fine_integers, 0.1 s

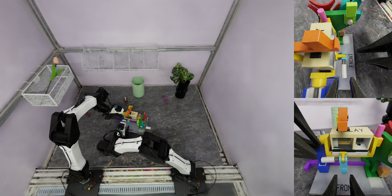R 269 75 97, 95 -24 -21, -24 -97 0, 23. L 324 119 131, -14 -71 -69, -96 26 -7, 17. Camera -117 -55 878, 63 -1 -77, -2 -100 0
26851,7503,9654,23161,-2851,18666,2277,32361,11887,13097,14665,-19644,6997,1704

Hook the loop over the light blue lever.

26896,7596,9811,23216,-2927,18714,2197,32363,11886,13097,14665,-19644,6998,1724
